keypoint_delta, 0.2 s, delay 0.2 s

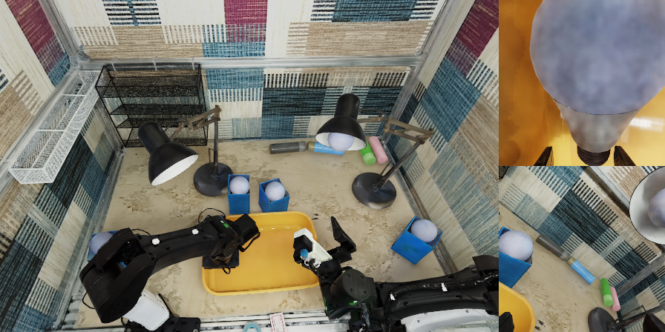R 175 648 347, -8 0 100, 75 -66 6, 89. L -91 845 347, -16 97 19, 99 14 8, 41. Camera 886, 0 76 65, 100 0 0

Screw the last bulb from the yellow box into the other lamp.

R500500500496502500503497501 L502515506498499497507501499
